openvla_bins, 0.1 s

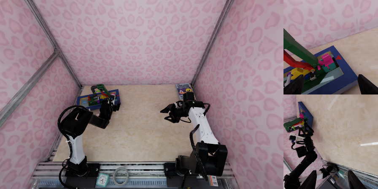R 146 131 769, -69 25 68, 53 82 23, 53. L -244 48 995, 4 -62 79, 96 25 15, 92. Camera 884, -2 -64 -77

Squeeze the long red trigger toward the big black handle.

128 128 128 128 128 128 143 128 129 128 127 128 129 247
